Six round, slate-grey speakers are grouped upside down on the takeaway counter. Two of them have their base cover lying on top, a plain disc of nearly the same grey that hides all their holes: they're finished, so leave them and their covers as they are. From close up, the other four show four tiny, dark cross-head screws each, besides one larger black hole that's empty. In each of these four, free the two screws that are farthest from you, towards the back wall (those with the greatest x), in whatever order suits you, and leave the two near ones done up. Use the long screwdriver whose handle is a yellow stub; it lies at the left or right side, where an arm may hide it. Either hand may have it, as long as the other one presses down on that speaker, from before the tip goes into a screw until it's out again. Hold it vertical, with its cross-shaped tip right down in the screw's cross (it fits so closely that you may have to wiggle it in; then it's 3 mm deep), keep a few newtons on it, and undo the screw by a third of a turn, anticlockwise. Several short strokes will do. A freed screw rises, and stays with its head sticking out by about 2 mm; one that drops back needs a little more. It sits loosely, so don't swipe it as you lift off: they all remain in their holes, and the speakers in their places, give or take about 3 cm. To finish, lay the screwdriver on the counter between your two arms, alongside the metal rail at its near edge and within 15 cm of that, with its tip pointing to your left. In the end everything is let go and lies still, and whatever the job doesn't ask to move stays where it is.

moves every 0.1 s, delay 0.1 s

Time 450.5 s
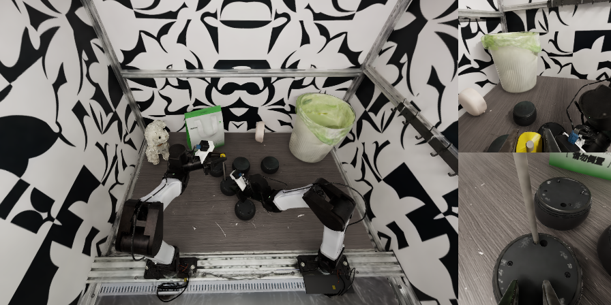C551 R508714368432552552561501579022 L501658370595502531531507405022

R505513489495497496500 L504500509494499504490
R505513489495497496500 L504500510494499504490
R505513489495497496500 L503501510494499504490
R505513489495497496500 L503501510494499504490
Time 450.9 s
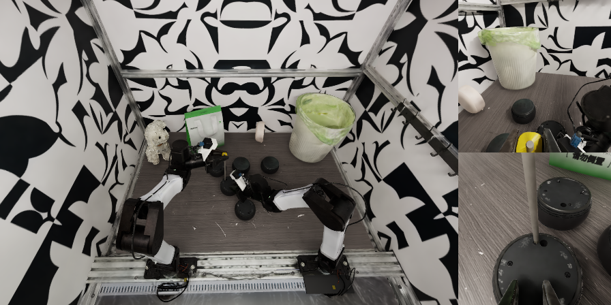C551 R508714368432552552561501579022 L503658372595506530530505405022

R505513489495497496500 L503501509494498503490
R505513489495497496500 L502501508494498503490
R505513489495497496500 L500501507495498502490
R505513489495497496500 L499501506496498502490
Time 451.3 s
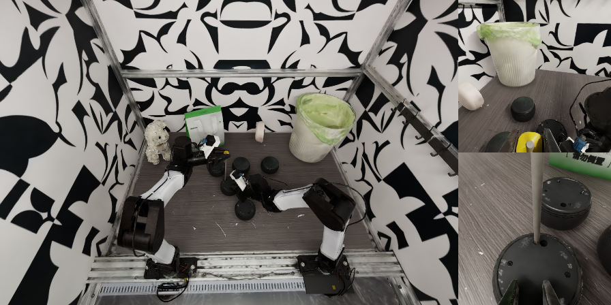C551 R508714368432552552561501579022 L504658373595509530530503405022

R505513489495497496500 L498501504497498501490
R505513489495497496500 L498501504497498501490
R505513489495497496500 L497501504497498501490
R505513489495497496500 L497501504497498501490
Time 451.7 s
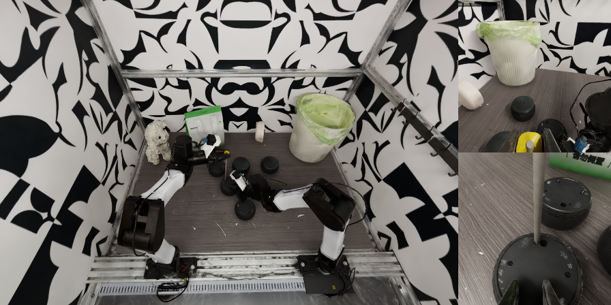C551 R508714368432552552561501579022 L504658373595510530530502405022

R505513489495497496500 L498501503497498500490
R505513489495497496500 L498501503
R505513489495497496500 L498498501
R505513489495497496500 L498498501
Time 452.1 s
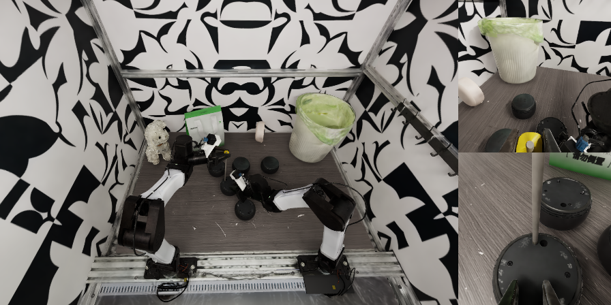C551 R508714368432552552561501579022 L504659374594511531531501405022

R505513489495497496500
R505513489495497496500
R505513489495497496500
R505513489495497496500
R505513489495497496500
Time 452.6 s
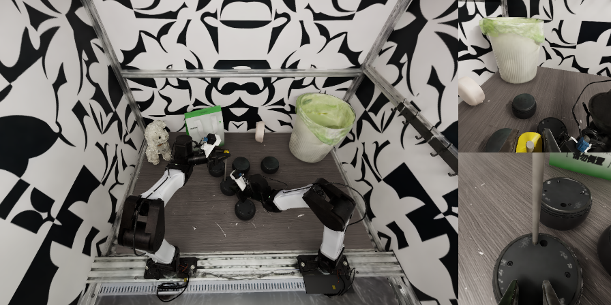C551 R508714368432552552561501579022 L504659374594511532532500405022

R505513489495497496500
R505513489495497496500 L499492501505500499490
R505513489495497496500 L498486502509500498490
R505513490495497496500 L497489504507492498490
R505513489495497496500 L497493505506485498490
R505513489495497496500 L496494504506477499490
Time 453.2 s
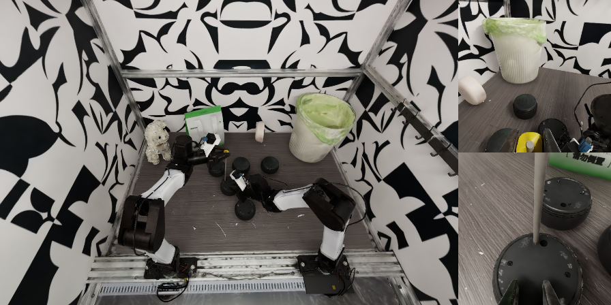C551 R508714368432552552561501579022 L503659375593510536537499407022

R505513490495497496500 L495495505505472500490
R505513489495497496500 L495496507504470500490
R505513489495497496500 L493498508502469500490
R505513489495497496500 L492498509502468501490
